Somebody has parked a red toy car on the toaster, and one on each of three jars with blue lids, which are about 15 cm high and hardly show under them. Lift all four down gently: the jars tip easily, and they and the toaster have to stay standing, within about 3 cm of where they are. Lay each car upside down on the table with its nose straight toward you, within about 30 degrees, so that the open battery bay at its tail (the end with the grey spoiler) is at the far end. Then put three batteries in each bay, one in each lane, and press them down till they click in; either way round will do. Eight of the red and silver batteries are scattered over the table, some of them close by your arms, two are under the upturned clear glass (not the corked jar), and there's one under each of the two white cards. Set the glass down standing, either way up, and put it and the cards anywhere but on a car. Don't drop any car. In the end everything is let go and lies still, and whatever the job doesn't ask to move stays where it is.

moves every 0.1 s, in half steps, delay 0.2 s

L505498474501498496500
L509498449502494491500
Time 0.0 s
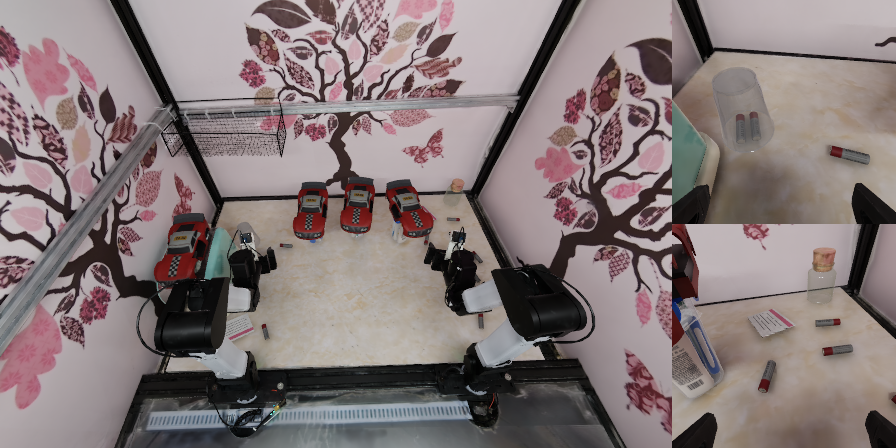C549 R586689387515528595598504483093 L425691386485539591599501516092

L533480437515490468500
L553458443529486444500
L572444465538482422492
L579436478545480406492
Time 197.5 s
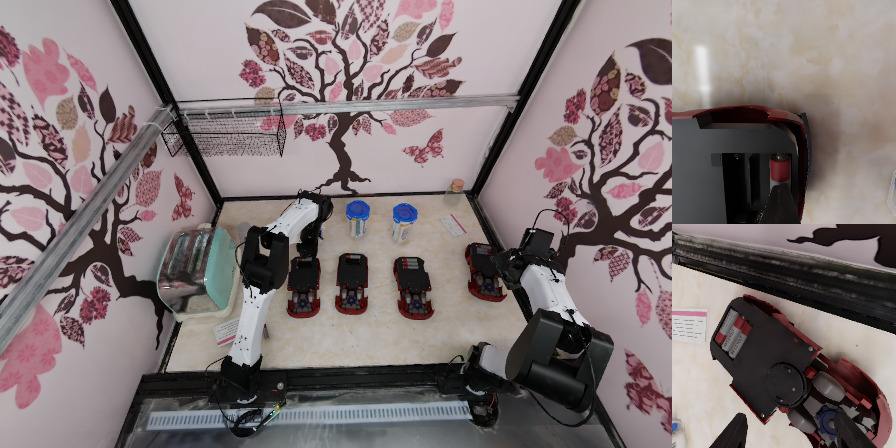C549 R623684361527582550536540415055 L465699383474596491497509600000

L500538498
L500538498494500501500
L500538498492500502500
L500538498492500502500
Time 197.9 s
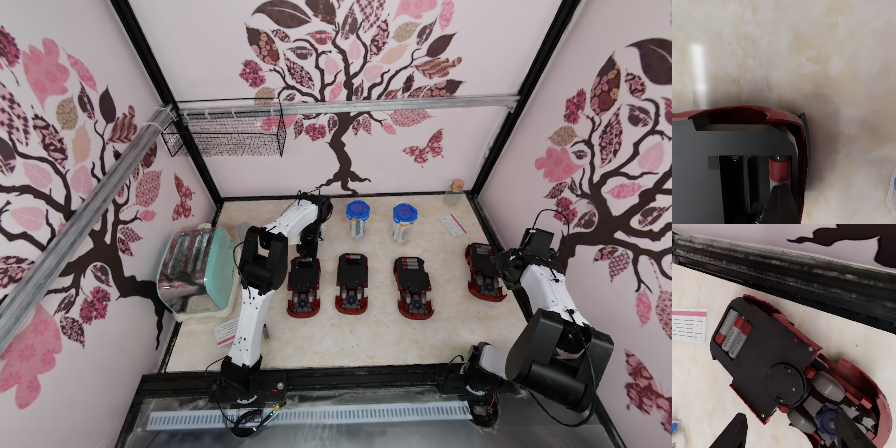C549 R623684361527582550536540415055 L465700383475596493497507600000

L500538498492500502500
L500538498492500502500
L500538498492500502500
L497496497495502503500
L492452494
L471440509500508508514
L449440522501512512510
L407454535502516520527
L380458551504520526518
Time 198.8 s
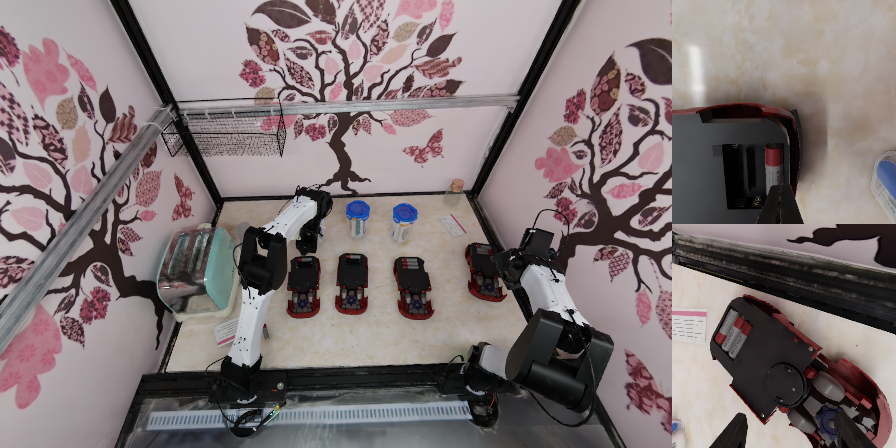C549 R623684361527582550536540415055 L464694385474596495499505600007

L366460561505524530531
L366456569507526529521
L367462573507528531530
L368468577507528531520
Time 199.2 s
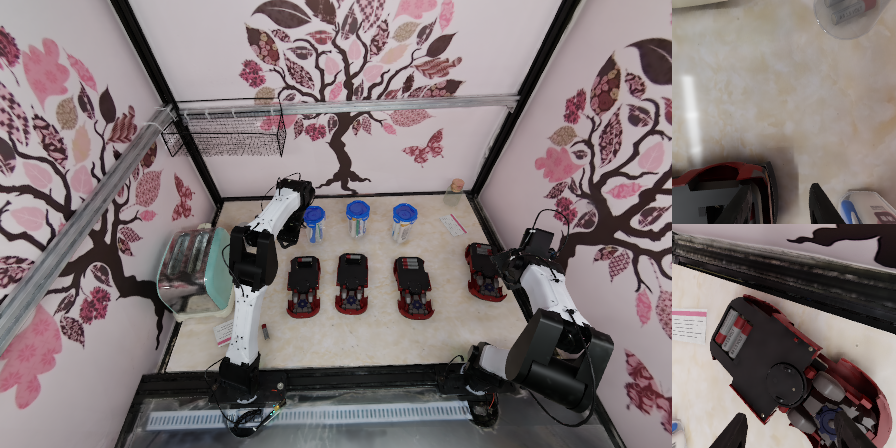C549 R623684361527582550536540415055 L447687393464593501505501600043

L365482582507526533528
L364490588505524534518
L381512582503520532516
L398530574500516529507
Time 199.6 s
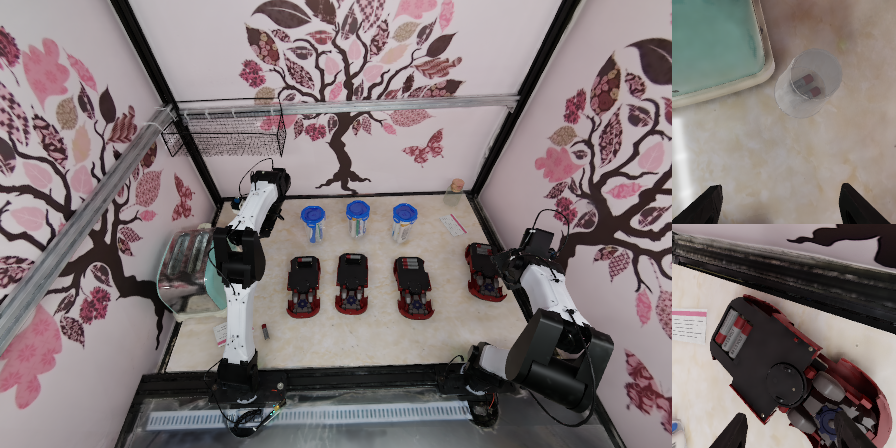C549 R623684361527582550536540415055 L425679403453587510514496599080

L430540553497512521500
L454540541497508515500
L474532532498506511500
L487524525500504508500
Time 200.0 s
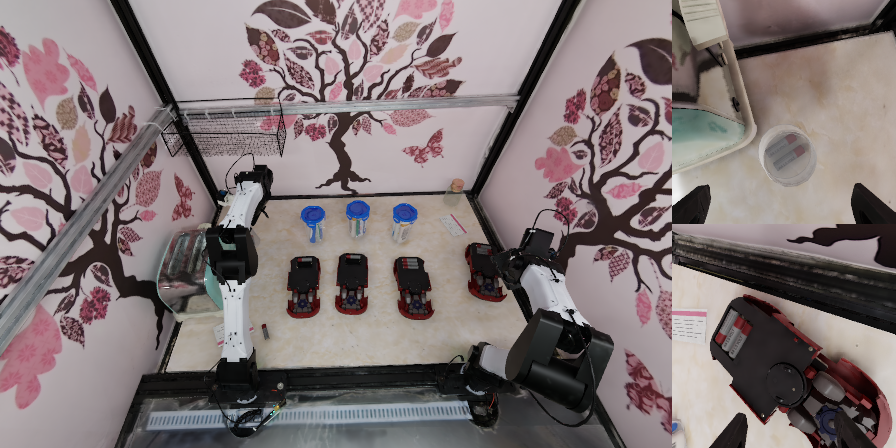C549 R623684361527582550536540415055 L410681410444581513520498598091

L493524522499502506500
L494524520
L496526519
L496526517
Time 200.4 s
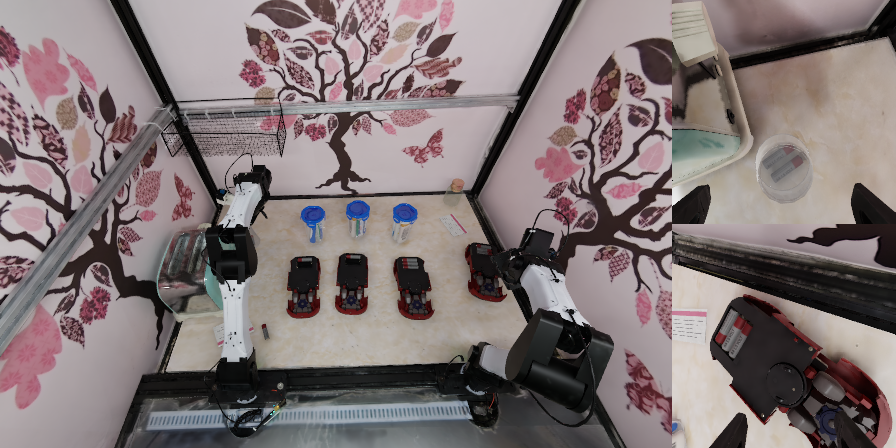C549 R623684361527582550536540415055 L408681412442580514522498598091

L497524513
L498514509
L499500506
L499494504
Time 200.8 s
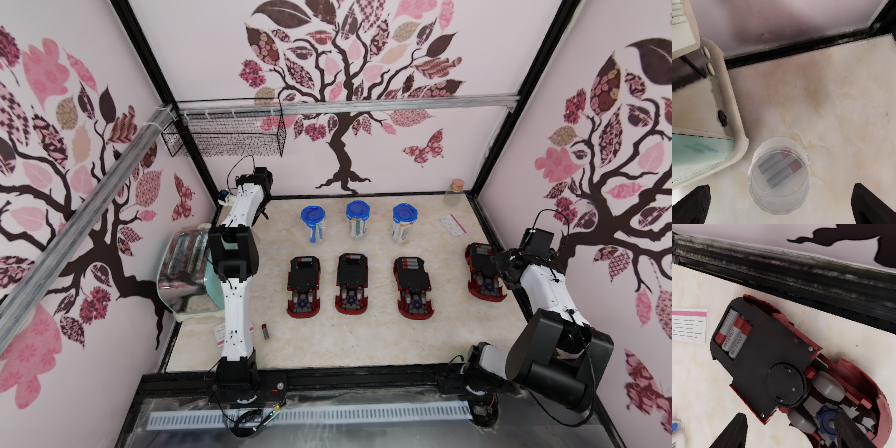C549 R623684361527582550536540415055 L408685413441579513522500598091

L500496502
hold
hold
hold
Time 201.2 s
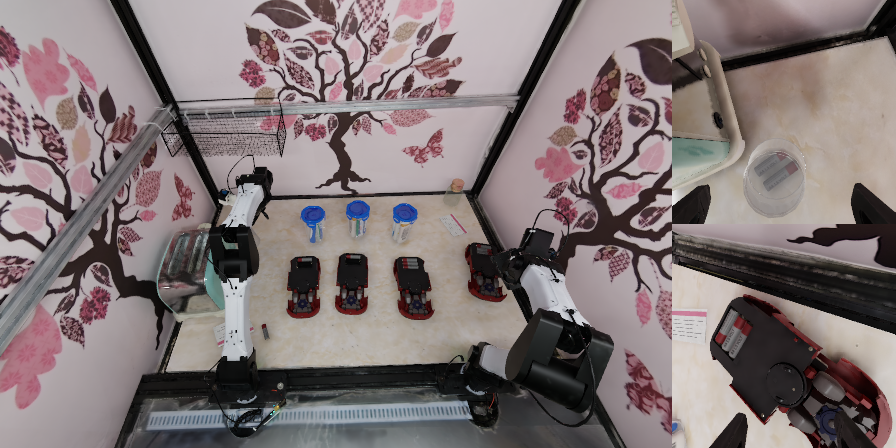C549 R623684361527582550536540415055 L407684414440579515522499598091

hold
L496514501502502500500
L490528502506502499500
L489544498
L488532501508500498500
L492508508514500497500
L496496511514500497500
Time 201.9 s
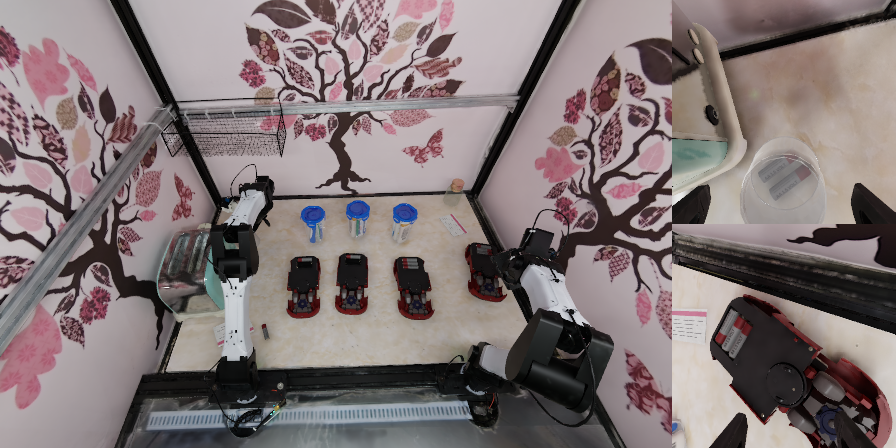C549 R623684361527582550536540415055 L407695412440579511523504597091

L499490506512500497500
L501484504510500498500
L500482500508500498500
L500478498505500497500
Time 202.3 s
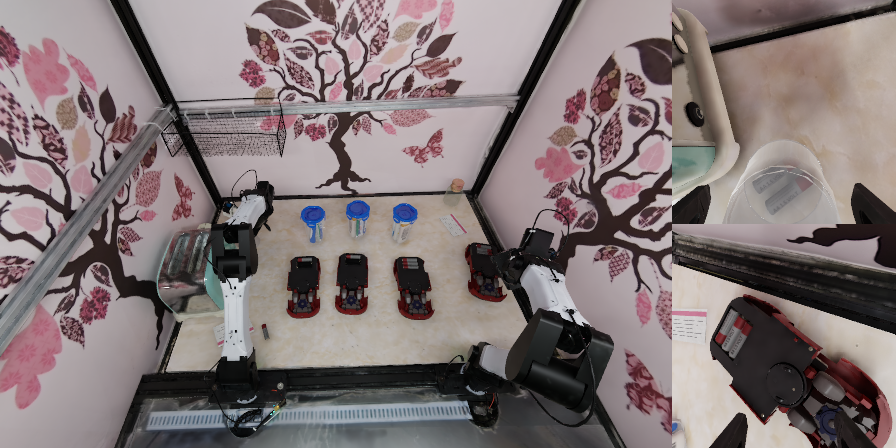C549 R623684361527582550536540415055 L406699413440579512523502597091

L500476498505500497500
L500474498505500497500
L500474498505500497460
L500474498505500497460
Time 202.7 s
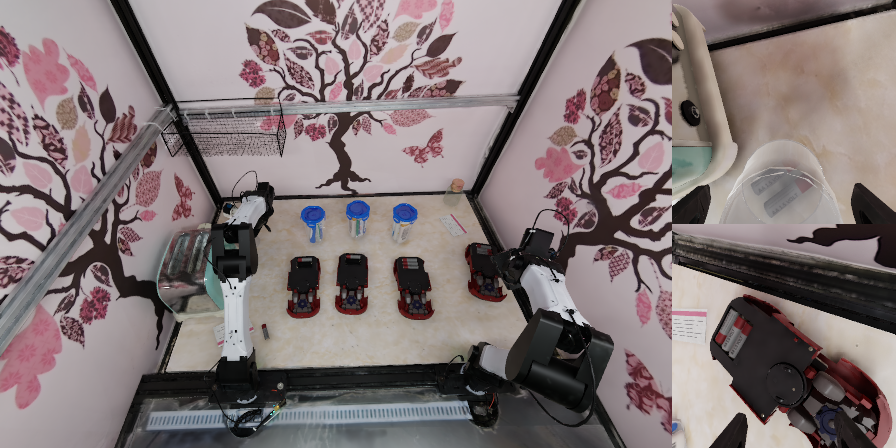C549 R623684361527582550536540415055 L406700413440579513523502597091

L500474498505500497472
L502476498505500497484
L502478500506500499484
L502486500504500499484
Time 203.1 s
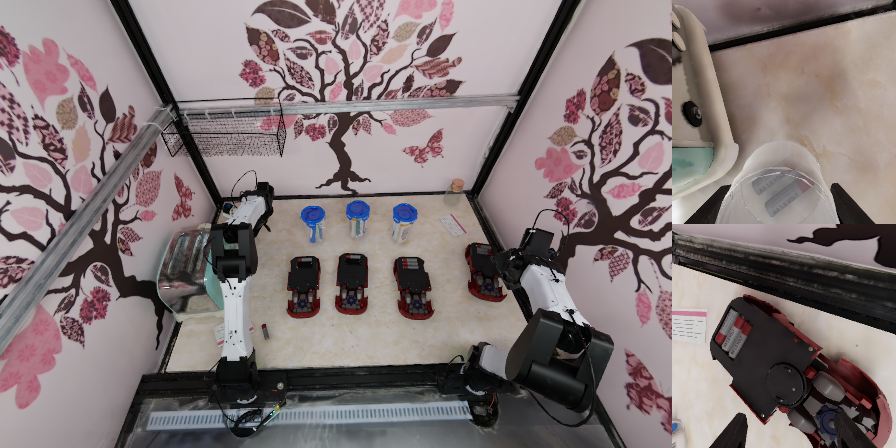C549 R623684361527582550536540415055 L406699413440579513523501597063

L503476493498500498490
L501462487494500499490
L503436493494502499490
L503414503500504500490
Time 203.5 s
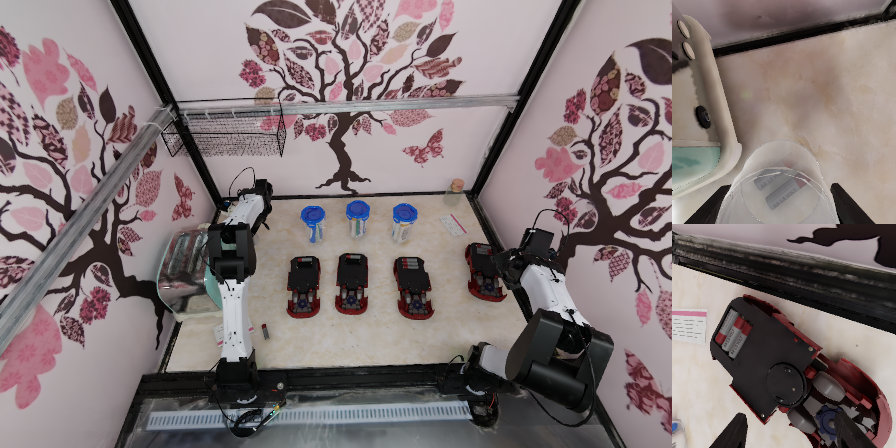C549 R623684361527582550536540415055 L406696412441579514523500597063

L524428517502522498490
L546456524499538494490
L586484536494568493490
L616502552494590491490
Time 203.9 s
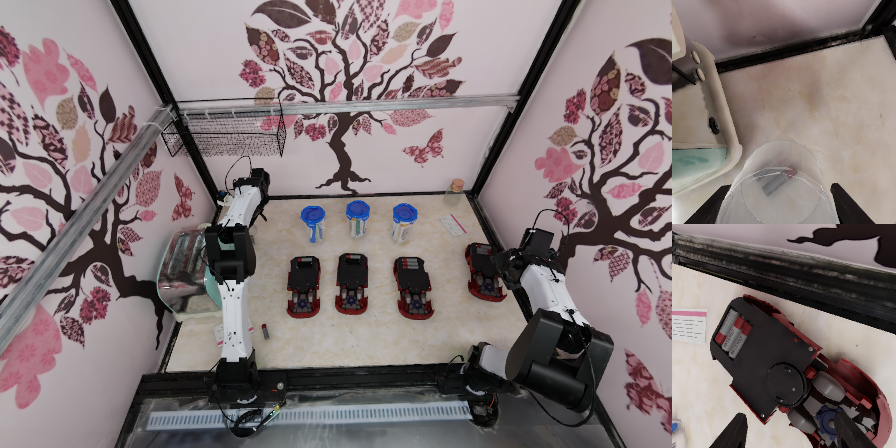C549 R623684361527582550536540415055 L406684414442579518527497596063

L630508575497606495490
L626504597503612497490
L595500612511608504490
L573498617514604509490
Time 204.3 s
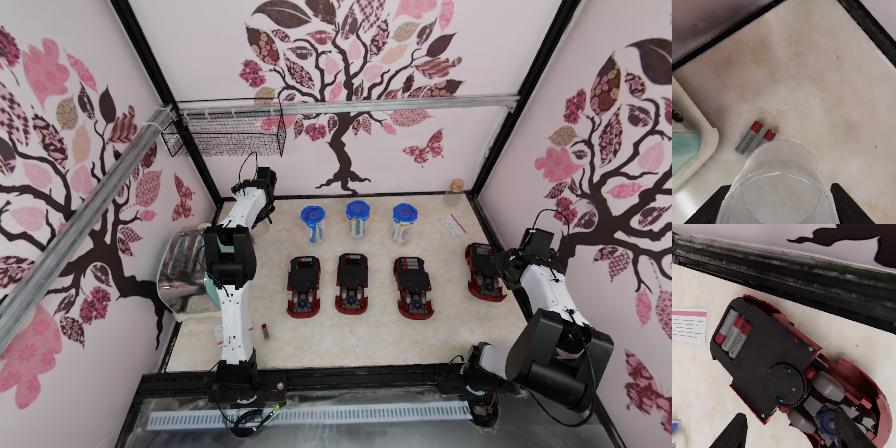C549 R623684361527582550536540415055 L420684418456583534562501579063

L553504609516586509490
L543516601516572509490
L527540584513550505490
L517562566509532504490
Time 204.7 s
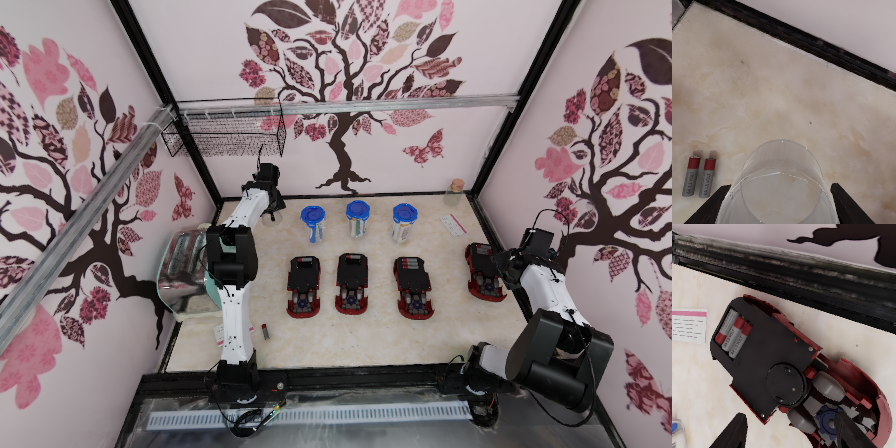C549 R623684361527582550536540415055 L430683430476581553591499542063

L510570547506518501490
L509574533504510499490
L509570523502506500490
L506566519
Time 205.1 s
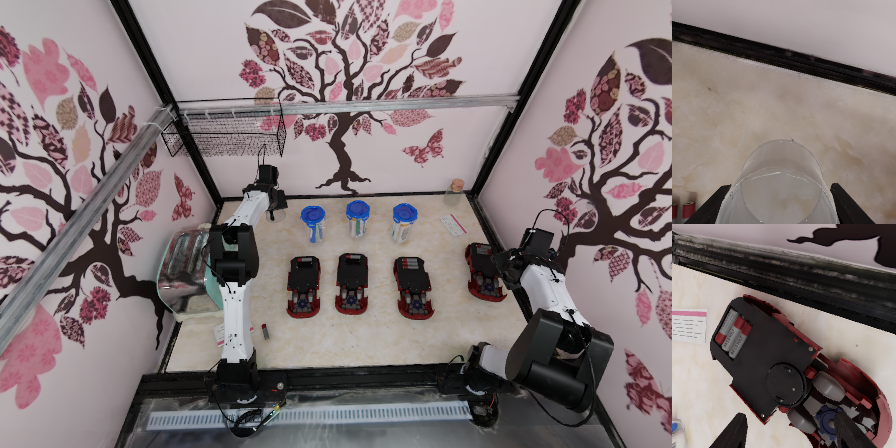C549 R623684361527582550536540415055 L432687437483579559596500528063

L506558519
L506550517
L506546517
L506544517
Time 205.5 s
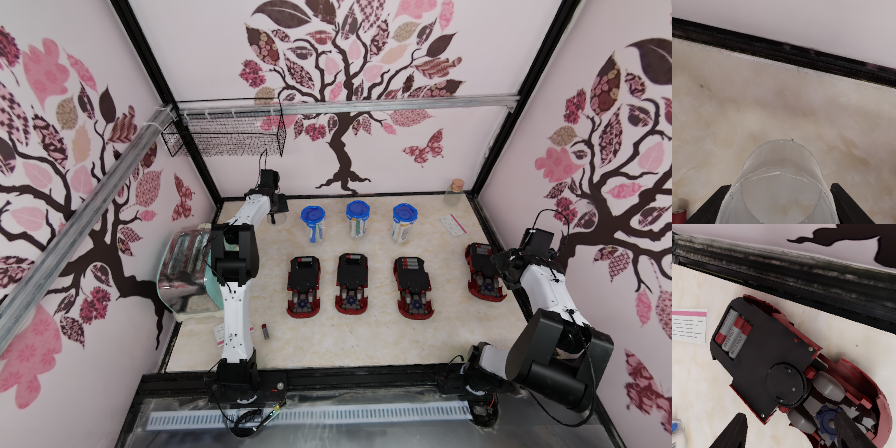C549 R623684361527582550536540415055 L432691437483579559596500527063

L506540517500502498526
L506540517500502498526
L505540515500502498519
L505534513
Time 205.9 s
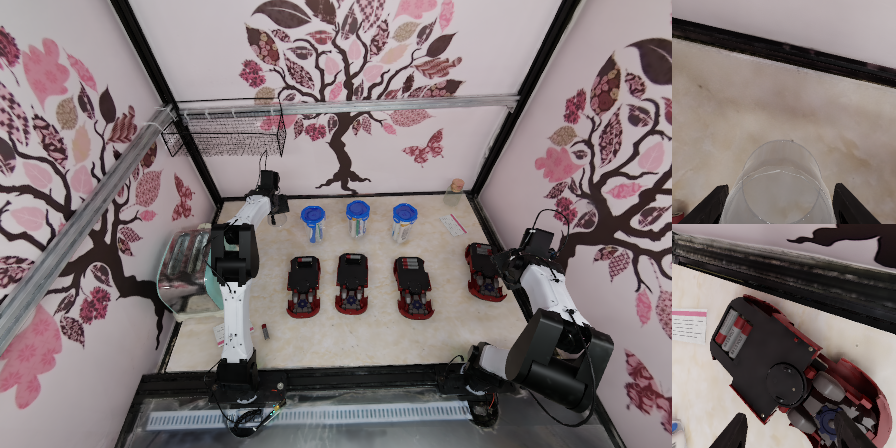C549 R623684361527582550536540415055 L432692437483578560596500527077

L504518509
L504500507
L501490506
L501490504
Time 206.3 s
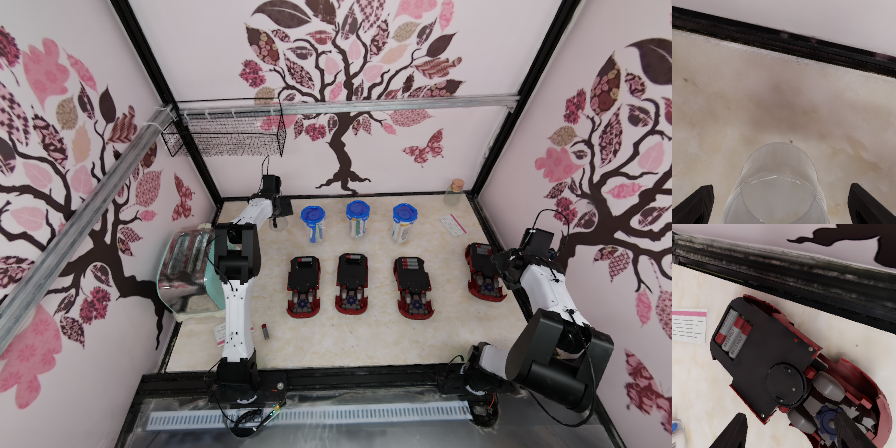C549 R623684361527582550536540415055 L432698438484579559597500526087

L500492502
L502494500
L500496500
hold
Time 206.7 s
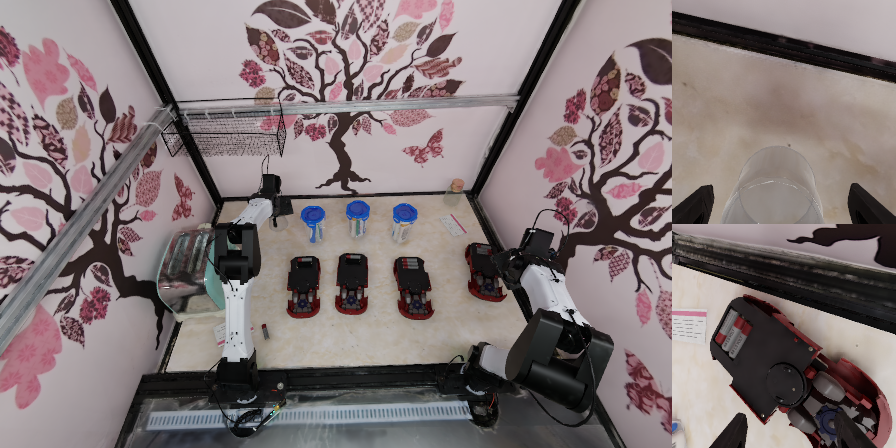C549 R623684361527582550536540415055 L433697439485579560597499526087

hold
L502476489494500499500
L500456482492500500500
L495432470485500499494
L490424457481500496494
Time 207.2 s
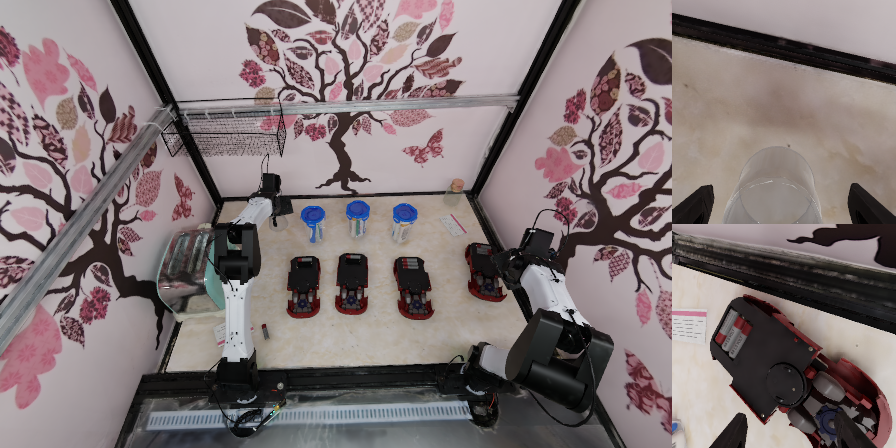C549 R623684361527582550536540415055 L433695439485579560597499526087

L471424433474498494477
L450436413467496491480
L430464391459494489469
L425474384459494489479
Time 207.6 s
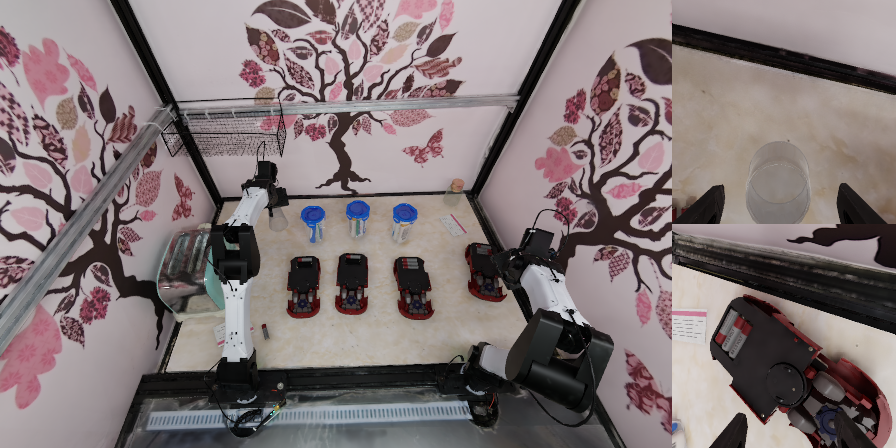C549 R623684361527582550536540415055 L431685437486582555597499526068

L431512384456494485475
L441542390453494484485
L459578411453494484489
L474610428453494484500
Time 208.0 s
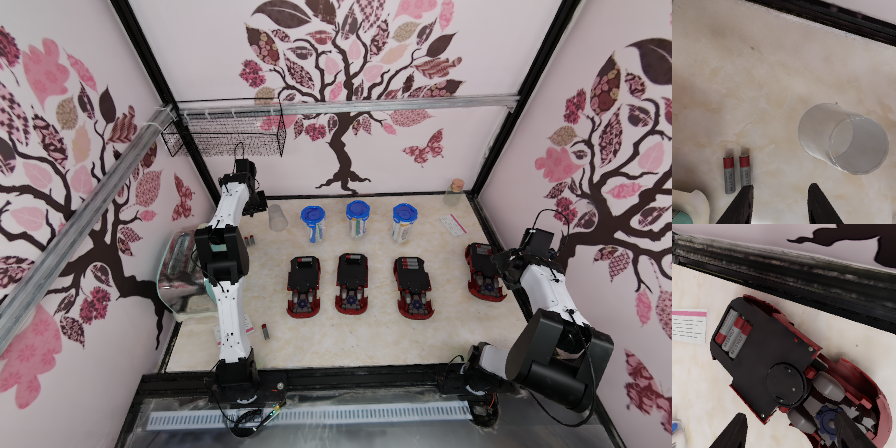C549 R623684361527582550536540415055 L417684424488591539595499532032

L488622447458496487500
L497622460465498489500
L499588469474498492500
L501558475483498496500
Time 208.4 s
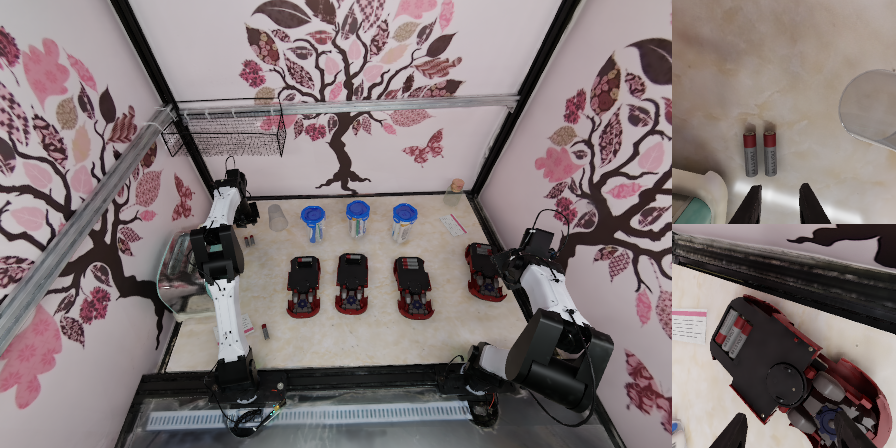C549 R623684361527582550536540415055 L411696417492597522594500535026

L499538478487498497500
L500528480489498496500
L500524480491498496500
L500524480489498496500
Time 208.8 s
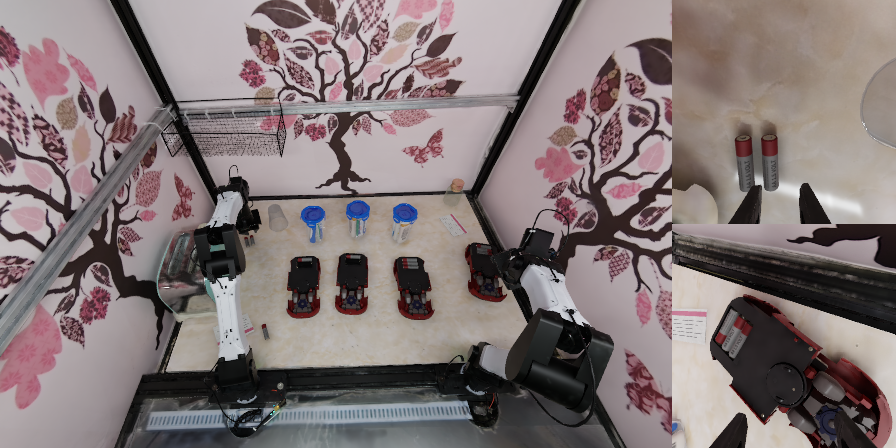C549 R623684361527582550536540415055 L411703416494598517594500535026

L499524478489498498500
L501524477489498498500
L501524479489498498500
L500516484493498497500
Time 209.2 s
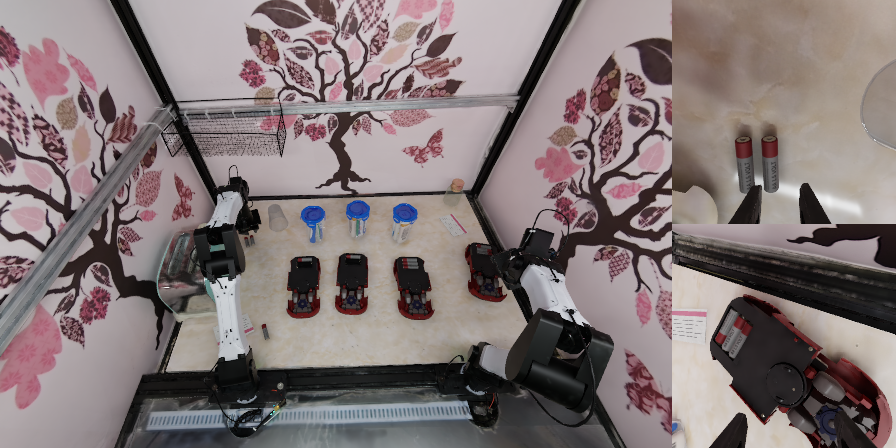C549 R623684361527582550536540415055 L411704415494598516594500535026

L498508492
L499504494
hold
hold
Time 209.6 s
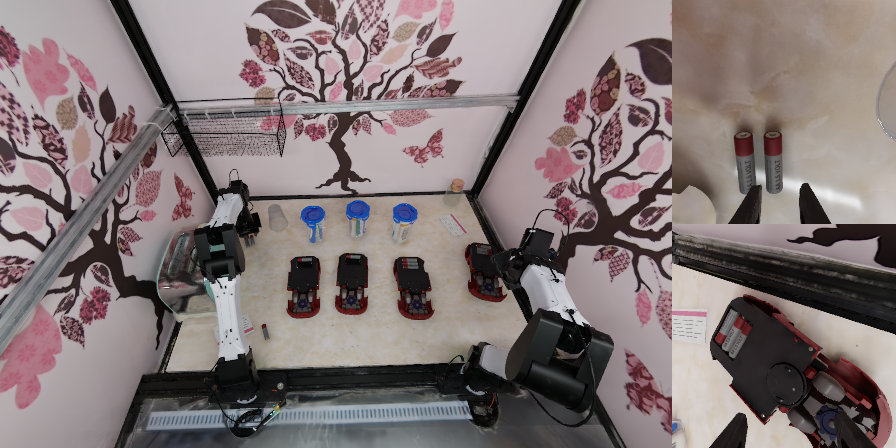C549 R623684361527582550536540415055 L411706414495599513593500536026

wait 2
L498506502
L493514506
L494520508
L494522508
L494518512
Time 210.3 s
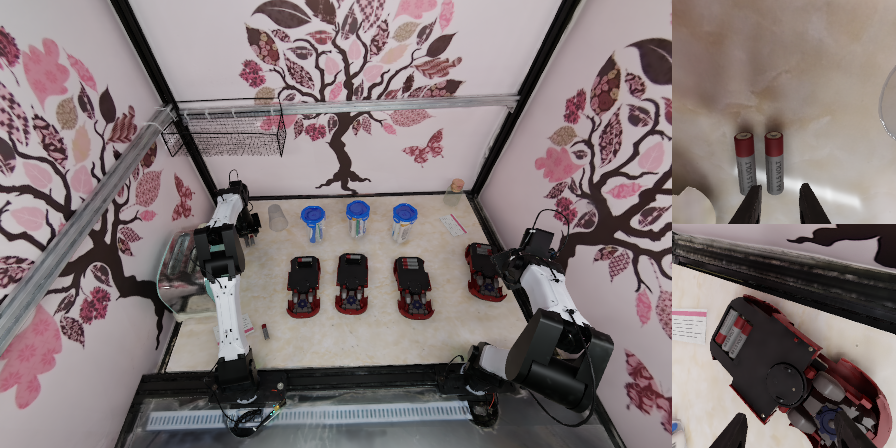C549 R623684361527582550536540415055 L411707413495599513593500536026

L495514513
L494516512
L495520507
L493520506
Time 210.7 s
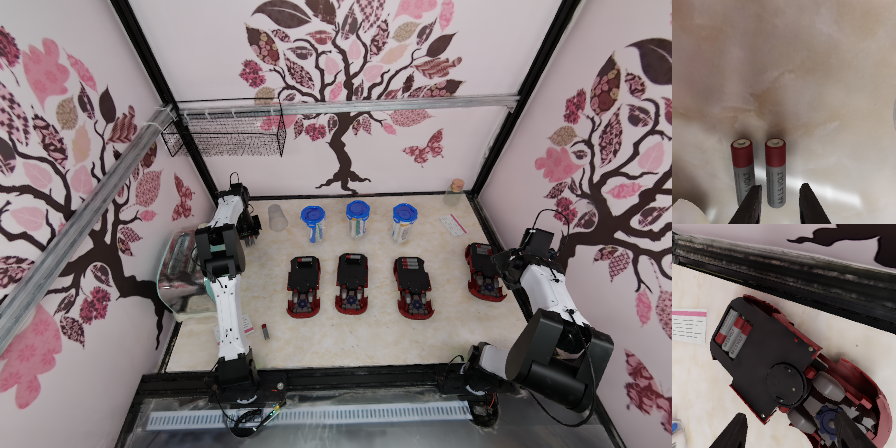C549 R623684361527582550536540415055 L411710413495599512593500536026

L493518504
L493514504
L495510505
L495504507
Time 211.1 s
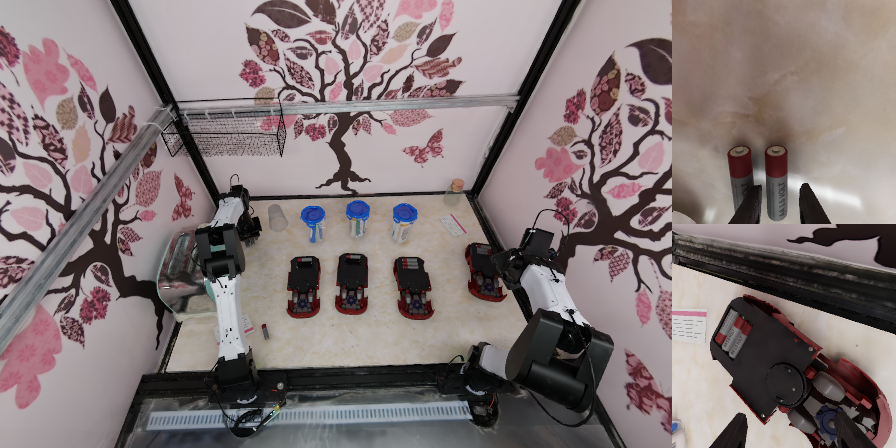C549 R623684361527582550536540415055 L410712413496599512593500536026

L495500507
L495500507
L497502507
L497502505
L497502503
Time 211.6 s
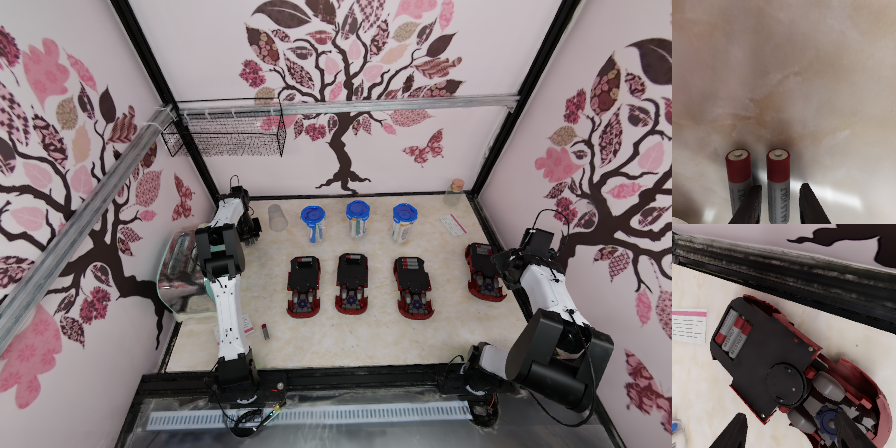C549 R623684361527582550536540415055 L410713413495599512593500537026

hold
hold
hold
hold
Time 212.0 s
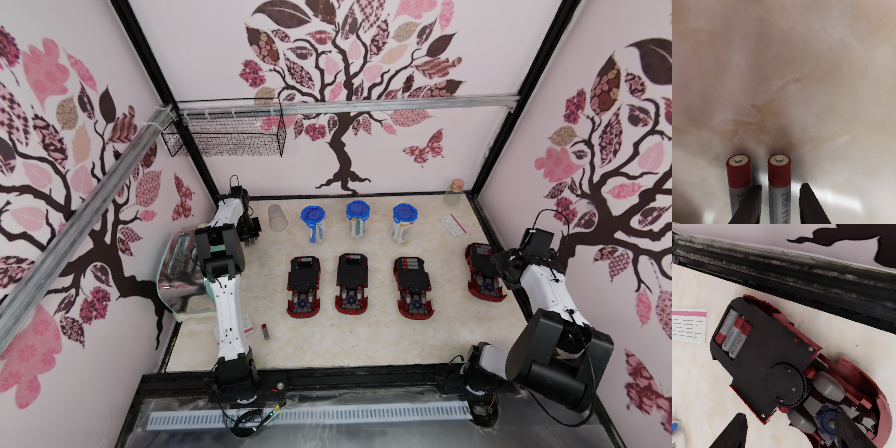C549 R623684361527582550536540415055 L410713414495599513593500536026

hold
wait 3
L502500500498498500475
L502500500498498500475
L500500502500498500488
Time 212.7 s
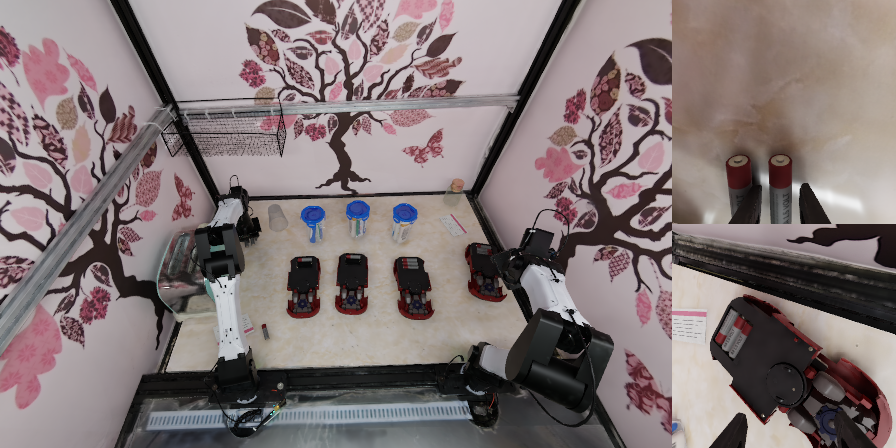C549 R623684361527582550536540415055 L410713414495599513593500536019

L501498504500500500488
L501498504500500500488
L503474495498496500490
L505450487498494498490
L521424477500476498490
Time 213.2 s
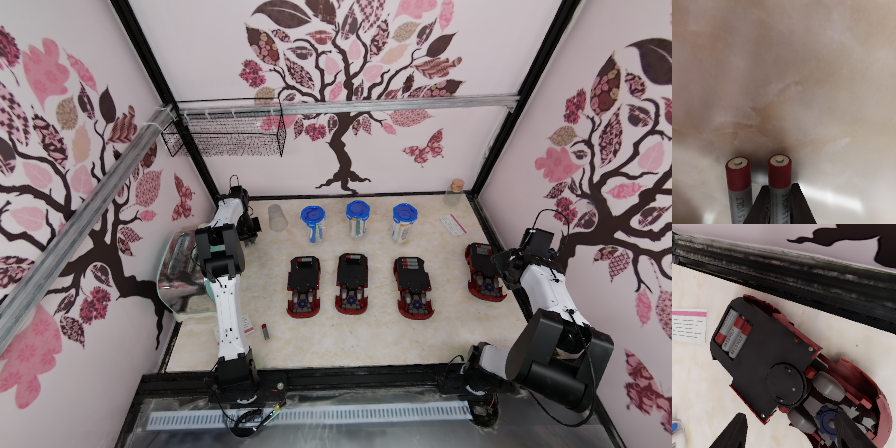C549 R623684361527582550536540415055 L409713414495599513593500536013

L539404471502458500490
L572388455506434501490
L604374442509418502490
L627384426509408502490
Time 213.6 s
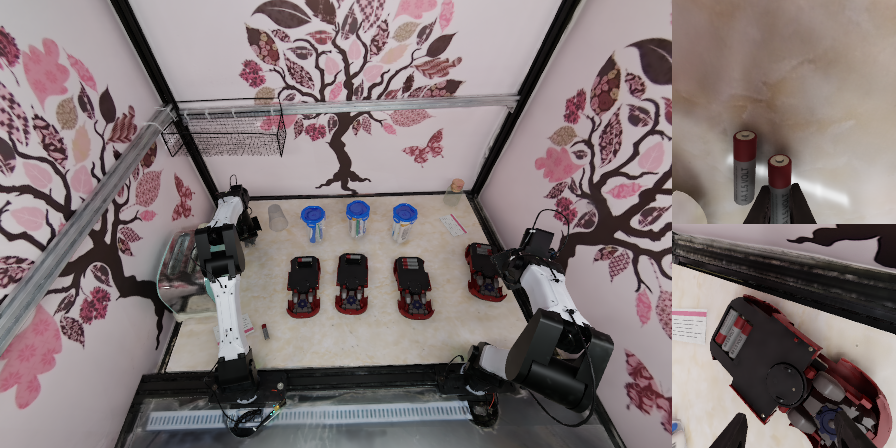C549 R623684361527582550536540415055 L412710411496600508588500547013

L630402422509402502490
L624424413504398501490
L617438408502396502490
L615446409503398503490
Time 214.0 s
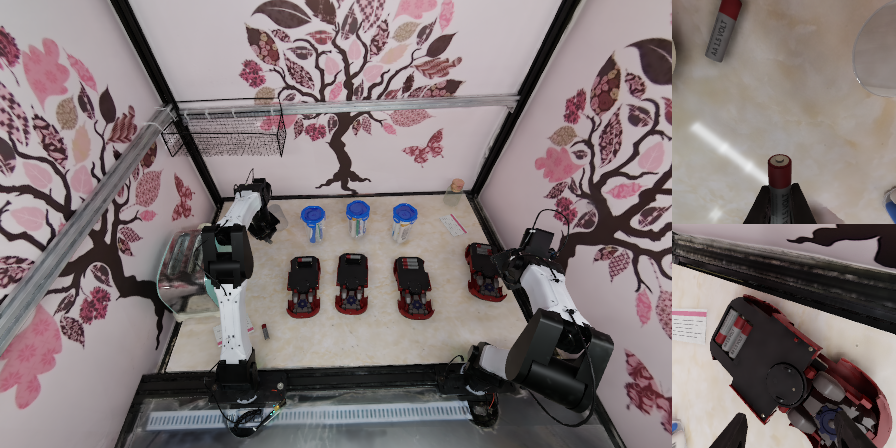C549 R623684361527582550536540415055 L433696401492599507565499576013

L614448407503400503490
L601460418505412503490
L586472427505424503490
L555488445503444503490
